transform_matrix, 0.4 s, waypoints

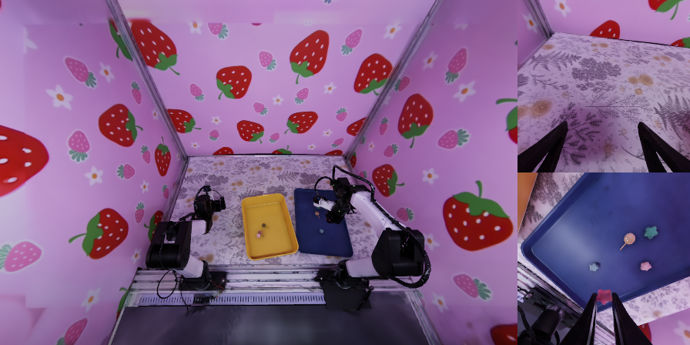R 237 -288 103, -1 9 -100, 76 -65 -6, 21. L 383 305 64, 86 1 -51, 5 -100 7, 93. Camera -105 60 889, 63 0 -78, -1 -100 0
right matrix: 0.649 0.760 -0.009 0.237 0.758 -0.646 0.089 -0.288 0.061 -0.065 -0.996 0.103; gripper: 0.021
left matrix: 0.506 0.053 0.861 0.383 0.091 -0.996 0.008 0.305 0.858 0.074 -0.508 0.064; gripper: 0.093

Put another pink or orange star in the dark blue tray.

right matrix: 0.713 0.696 0.081 0.237 0.691 -0.718 0.086 -0.336 0.118 -0.005 -0.993 0.049; gripper: 0.018
left matrix: 0.505 0.052 0.861 0.383 0.089 -0.996 0.008 0.305 0.858 0.073 -0.508 0.064
